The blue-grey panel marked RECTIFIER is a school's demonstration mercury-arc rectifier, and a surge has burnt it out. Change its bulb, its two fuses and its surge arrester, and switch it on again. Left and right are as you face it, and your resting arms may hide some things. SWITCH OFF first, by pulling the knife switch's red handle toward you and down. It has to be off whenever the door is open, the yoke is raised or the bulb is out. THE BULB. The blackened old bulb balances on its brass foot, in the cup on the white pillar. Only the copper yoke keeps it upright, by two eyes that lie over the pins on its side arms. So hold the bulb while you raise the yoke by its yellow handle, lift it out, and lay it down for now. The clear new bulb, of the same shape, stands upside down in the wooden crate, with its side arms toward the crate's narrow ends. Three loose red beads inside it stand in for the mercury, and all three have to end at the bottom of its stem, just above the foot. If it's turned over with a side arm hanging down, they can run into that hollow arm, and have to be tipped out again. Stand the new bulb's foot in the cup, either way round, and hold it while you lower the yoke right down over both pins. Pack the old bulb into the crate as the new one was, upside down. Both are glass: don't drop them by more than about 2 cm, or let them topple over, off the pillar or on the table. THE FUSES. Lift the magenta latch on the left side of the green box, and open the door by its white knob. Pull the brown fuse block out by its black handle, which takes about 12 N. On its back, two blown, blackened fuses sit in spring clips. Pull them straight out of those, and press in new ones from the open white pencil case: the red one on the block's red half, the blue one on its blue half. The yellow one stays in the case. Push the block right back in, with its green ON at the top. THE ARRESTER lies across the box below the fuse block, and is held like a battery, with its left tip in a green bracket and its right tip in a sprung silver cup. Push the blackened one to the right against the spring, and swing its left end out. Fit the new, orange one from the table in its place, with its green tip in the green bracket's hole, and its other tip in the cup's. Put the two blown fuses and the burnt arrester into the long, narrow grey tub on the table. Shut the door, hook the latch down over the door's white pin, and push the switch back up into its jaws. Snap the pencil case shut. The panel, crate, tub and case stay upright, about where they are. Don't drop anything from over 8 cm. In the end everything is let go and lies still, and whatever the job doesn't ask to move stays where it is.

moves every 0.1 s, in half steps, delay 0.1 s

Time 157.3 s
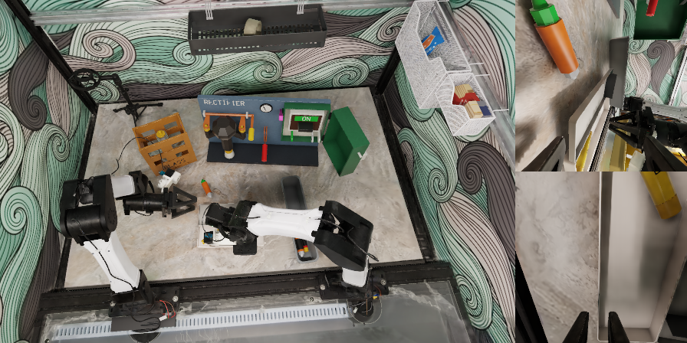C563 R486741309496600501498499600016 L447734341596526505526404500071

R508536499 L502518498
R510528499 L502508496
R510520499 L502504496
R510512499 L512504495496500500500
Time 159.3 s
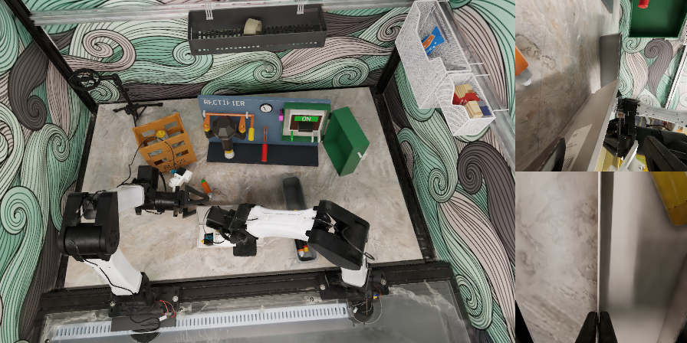C563 R486745309495600501498499600002 L457727339596526504526403501071

R512510497 L502464466499500508500
R512508497 L502474472499500508500
R512510497 L502482474499498510500
R512508497 L502488476499498512500
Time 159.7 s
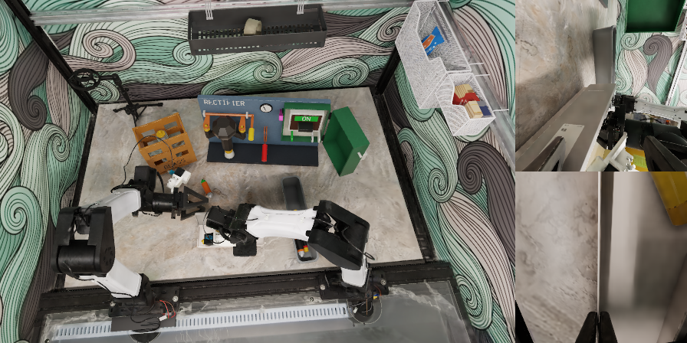C563 R486745309495600501498499600002 L457722335596528504528404501071

R512508497 L504490476499498514500
R512508497 L501490486501498512500
R512508497 L501494486501498512500
R512510497 L499496486501498512500
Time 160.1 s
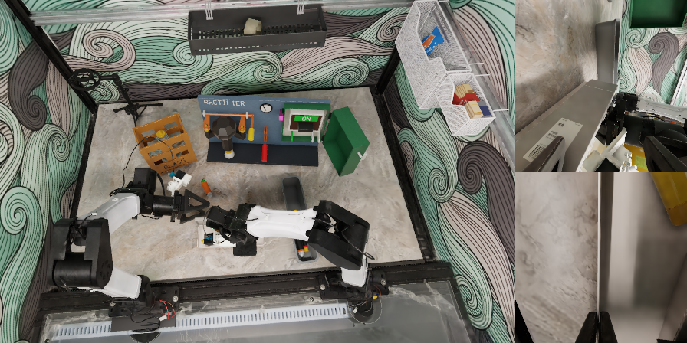C563 R486745309495600501498499600002 L458721332594533504533406502071

R512510497 L501496482501498514500
R512510497 L501494482501498514500
R512510497 L499494488501498512500
R512510497 L496496494501498508500
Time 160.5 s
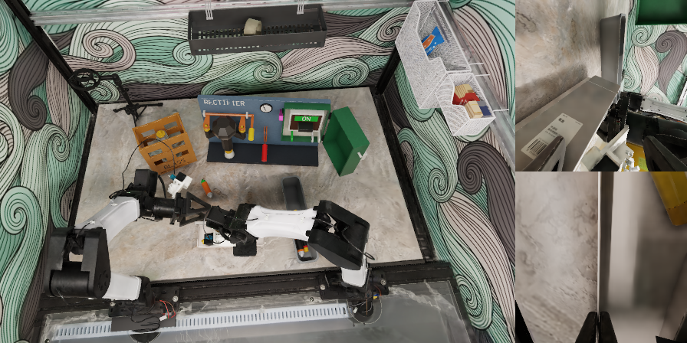C563 R486745309495600501498499600002 L459721329593538503538407502071

R512508497 L496498500502498506500
R512510497 L498498500
R512508497 L498496502
R512508497 L498494502506500502500
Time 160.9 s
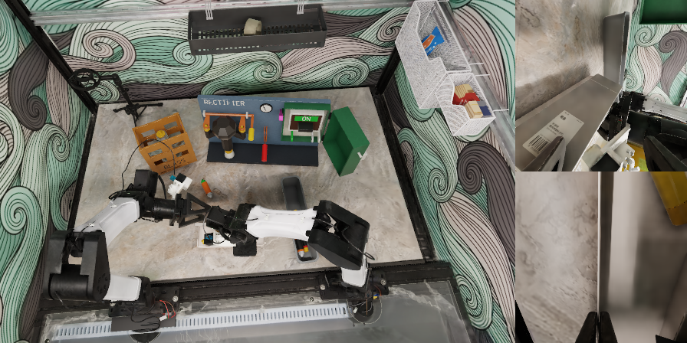C563 R486745309495600501498499600002 L459721328592540503540408504071

R512508497 L498494502
R512508497 L498494502
R512510497 L500496502
R512510497
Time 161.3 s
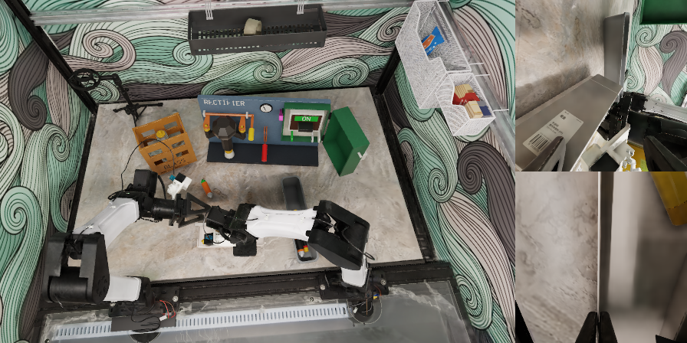C563 R486745309495600501498499600002 L458721328591540503540409503071

R512508497
R512508497
R512510497
R512508497498502496514
R512510497498502496510
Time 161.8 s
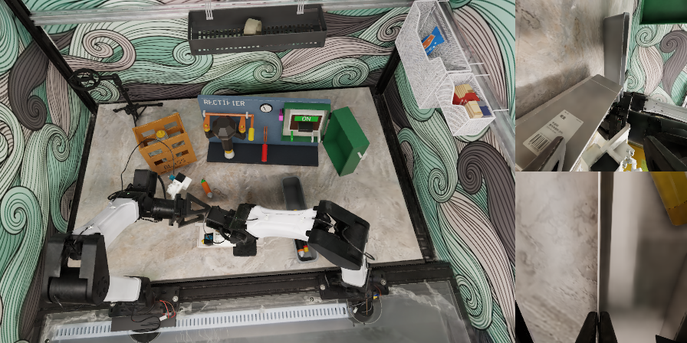C563 R486745309495600501498499600003 L458720328591541504541409502071

R510508499498502496507
hold
R496492504
R494492504
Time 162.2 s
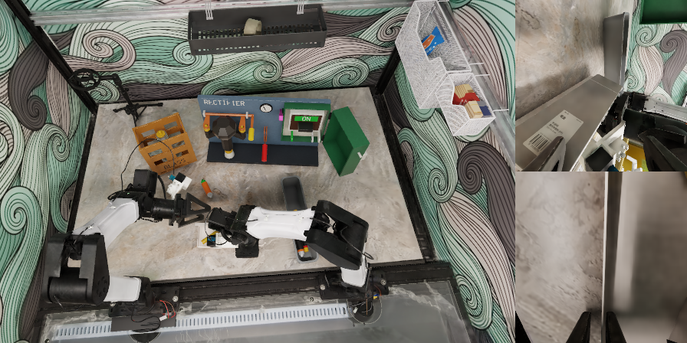C563 R488747309498600500498500600012 L458720328591541504541409502071

R492492503
R492492503
R494468502
R498446500
R517426491
R535412482
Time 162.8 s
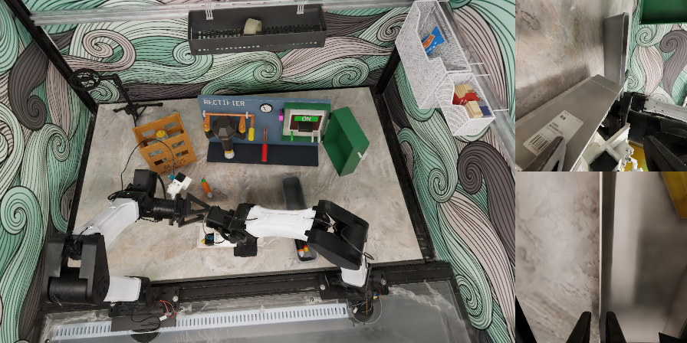C563 R487743309497600500498500600012 L458720328591541504541409502071

R542420479
R550424475
R556432470
R554436470
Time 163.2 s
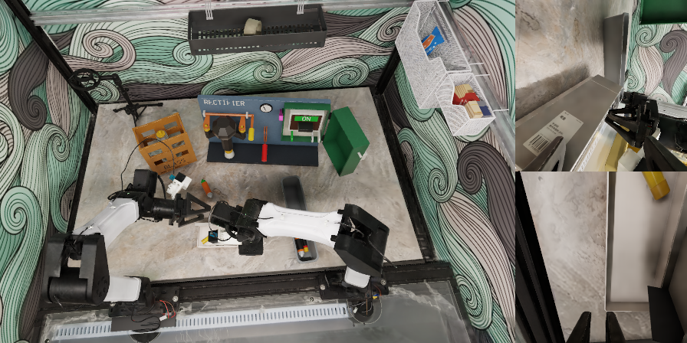C563 R491731307495600501499499600012 L458720328591541504541409502071

R542456475 L505504482499500512500
R529478484 L509508462498498524500
R519494489 L514520447498498534500
R511496493 L510536441491494540500
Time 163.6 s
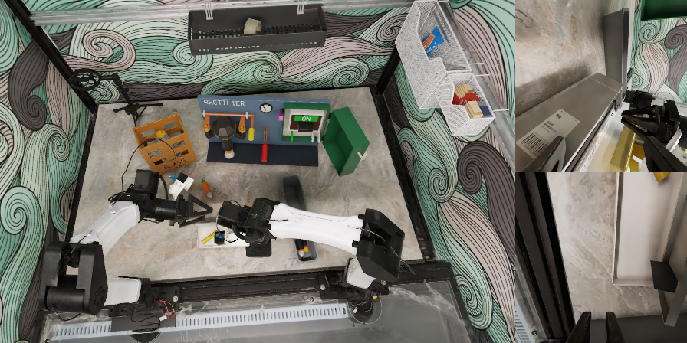C563 R496725305496600501499499600012 L460719326589545504545411497071

R509496493 L507556448485490543500
R506496494 L503566456483488545500
R506496494 L496556474486486535500
R504496496 L493554484490486531500
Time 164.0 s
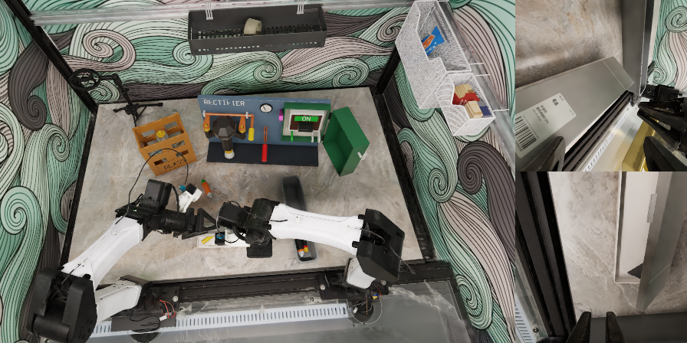C563 R497725304497600500499500600012 L464723316579561501561421496071

R504496498 L495550490492486530500
R504500498 L497546488494488526500
R504502500 L497544492495490522500
L492540495495488516500
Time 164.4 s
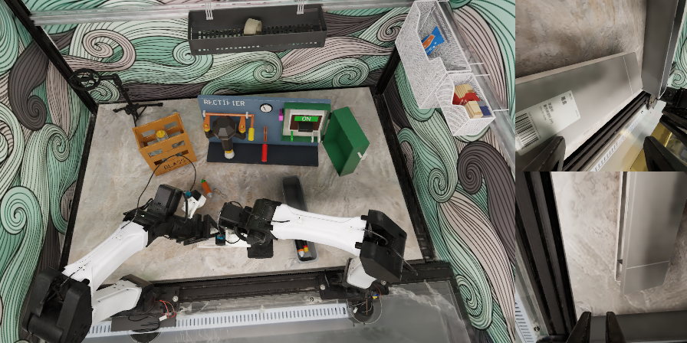C563 R497724304496600501499499600012 L465728314571570501570429498071

L492538497495490514500
L492536495495490512500
L491538491493492512500
L489542489491492511500
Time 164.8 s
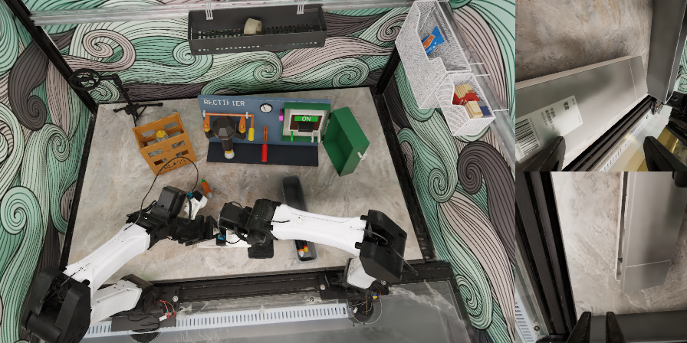C563 R497724304497600500499499600012 L466730314569572504572431498071

L489546487489494511500
L487546485489494513500
L485544485487494513500
L483542483487494513500
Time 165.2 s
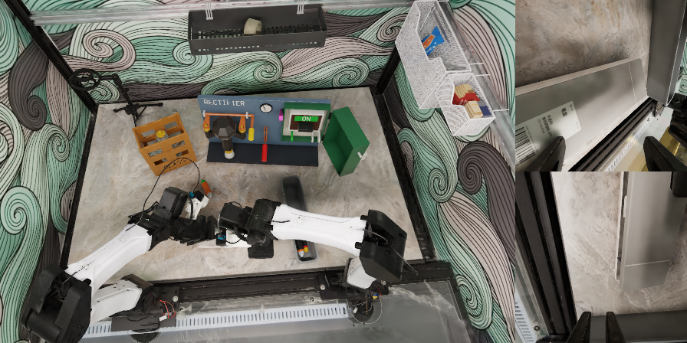C563 R497724304497600500499499600012 L467731315569572505572431497071

L481542481485492513500
L481542481485494513500
L481542481485494513500
L481538481485494511500
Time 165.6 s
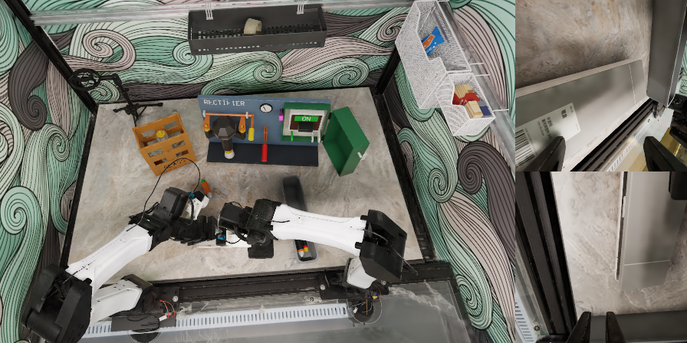C563 R497724304497600500499499600012 L467732315569572505572431498071

L485528485489494509500
L493510491494498504500
L493510491496498504500
L493510491496500504500
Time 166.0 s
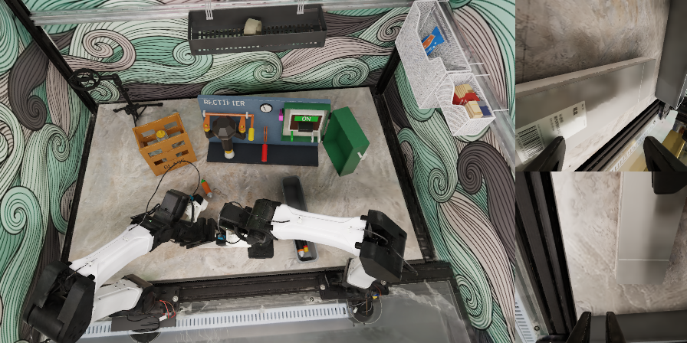C563 R497724304497600500499499600012 L466735314567574504574433501071

L493510491496500504500
L493510491
L493510491496500504500
L493510491496498504500
L493508491496498504500
L493510491496500504500
L493510491496500504500
L493508491496500504500
L485482491498496504500
L474456492500494506500
L451446491508486507463
L440436502518480503463
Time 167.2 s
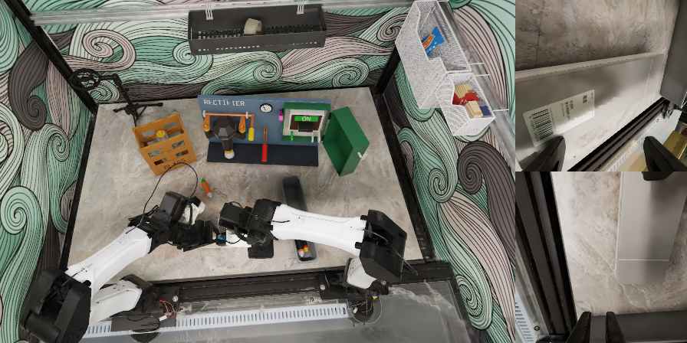C563 R497724304497600500499499600012 L463735312564577503577436504071

R486504523502514502522 L429440513530476500480
R473506548504528504522 L423458509532476502500
R468506552504530504512 L438476502524484502500
R454510565506538506500 L468480504518496501500
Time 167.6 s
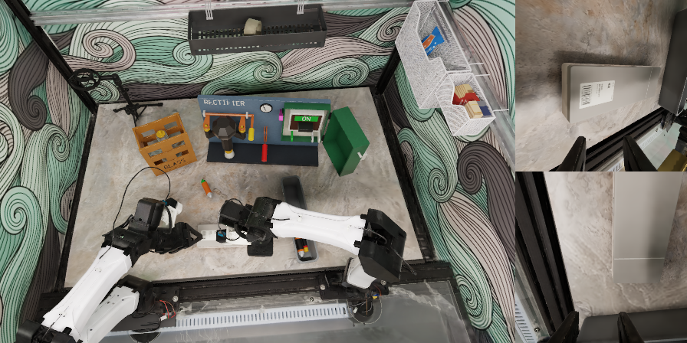C563 R497724306496600501504499600033 L450729311559578521578438512035

R443512570507542509500 L493478510514504499500
R450512561508536507500 L505476514514508497500
R445512567507538509500 L507474518516506495500
R441512568507540509500 L509472521516506493500
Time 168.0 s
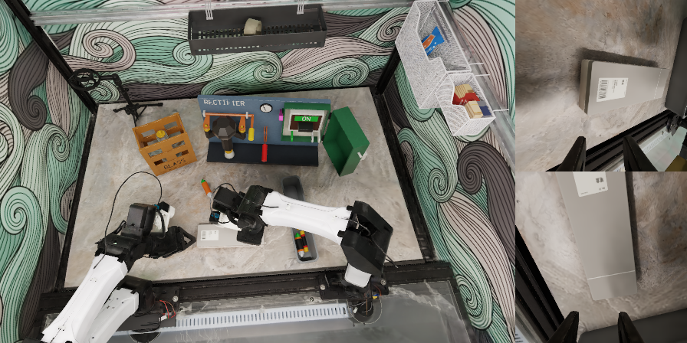C563 R491726315494600504521498598033 L446730309556580522579440514035

R444512564507536509500 L509472521516504493500
R441516568507538511500 L509472521516504493500
R439516570507540511500 L511472519514504493500
R441514568507538511500 L509476517510502495500
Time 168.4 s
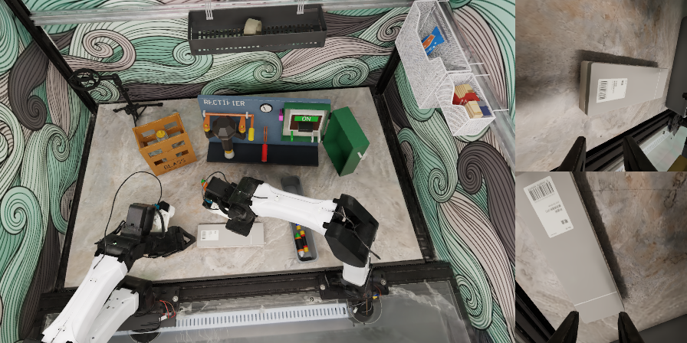C563 R483727323491599507537497593033 L446729310557579524579440511035

R437516572507540511500 L507480513508502495500
R437516574507542511500 L505486510506500496500
R441516570507538511500 L504492504
R441520574507540511500
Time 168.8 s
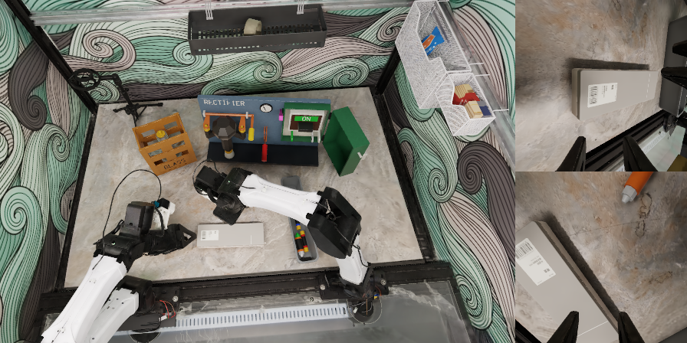C563 R474728332488599512553497584033 L447727311559576526578438507035

R441520574507544509500
R443518570507540509500
R447522571507542509500
R453522567506540506500
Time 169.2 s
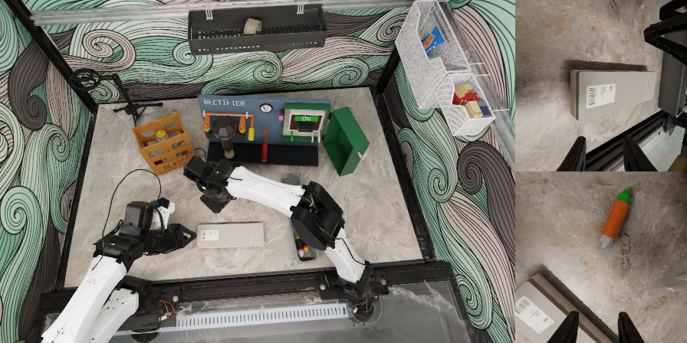C563 R465729342485597517568498574033 L447726312559576527578437507035

R455522567506540506500
R473522548504530502500
R481524539502526500500
R484524535502524498500
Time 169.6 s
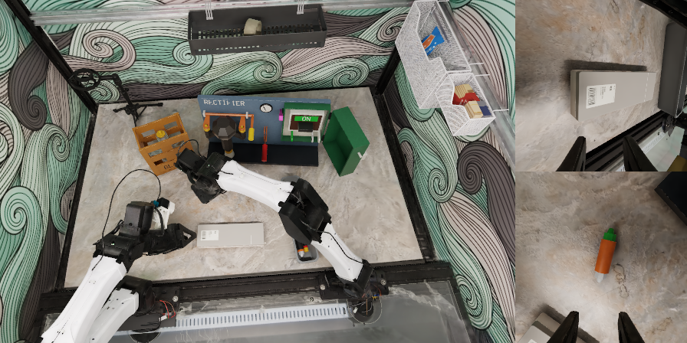C563 R458730349483596522578500563033 L447726312559576527577437508035

R480522537504522500500
R486526535502520498500
R490526529502518498500
R490524529502518498500
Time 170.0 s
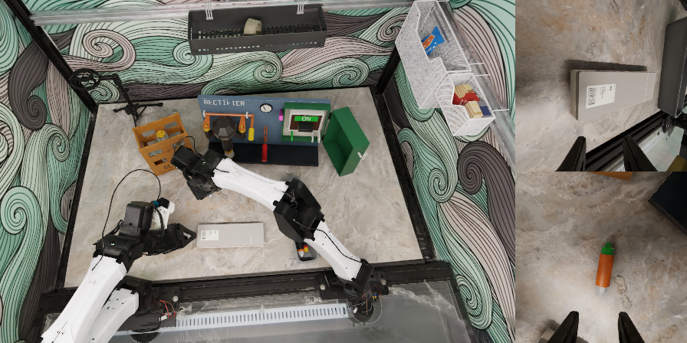C563 R455730353483596524583501556033 L447726312559576527577437508035

R492524528502516498500
R490524527502516498500
R492526528502514498500
R496526524502512496500
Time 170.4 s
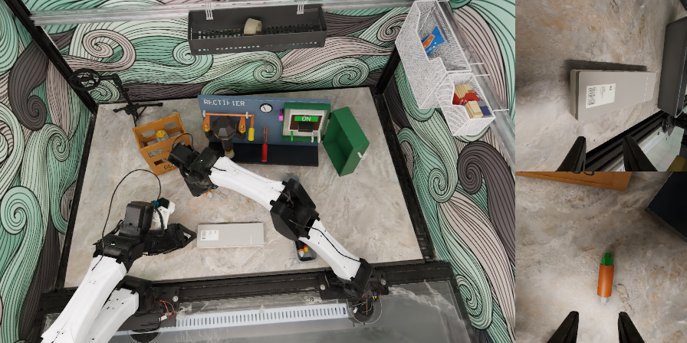C563 R453731355483595525585501552033 L447726312559576527577437508035

R501526518502510496500
R501524514502508496500
R501524514502506496500
R501524514502506496500
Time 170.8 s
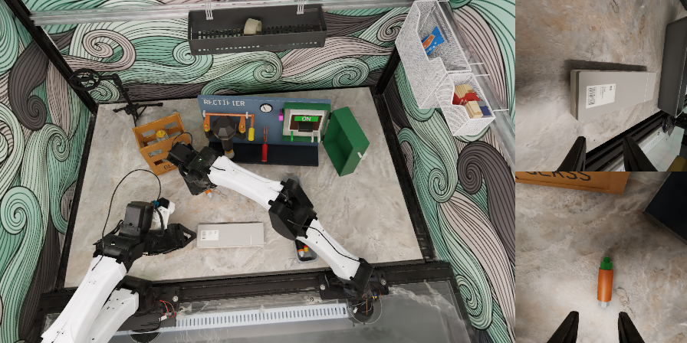C563 R452731356484595526587501550033 L447726312559576527578437508035

R501524514502506496500
R501520512502504496500
R501512508
R500502506
